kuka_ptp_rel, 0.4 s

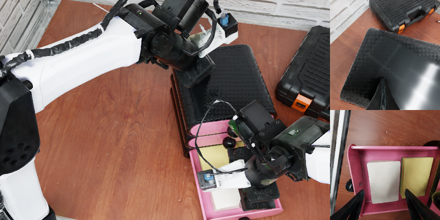R joints 48 83 52 -49 -6 -63, 172 -94 79, 3 19 -98, 94 34 10, 76. L joints -33 101 88 -40 12 16, 368 16 201, 37 -50 -79, -80 -60 0, 0. Camera -101 24 766, 53 9 -84, 18 -98 1

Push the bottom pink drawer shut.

R: PTP_REL {A1 0.01, A2 0.20, A3 -0.18, A4 0.17, A5 0.01, A6 0.04}
R: GRIP(77.5)
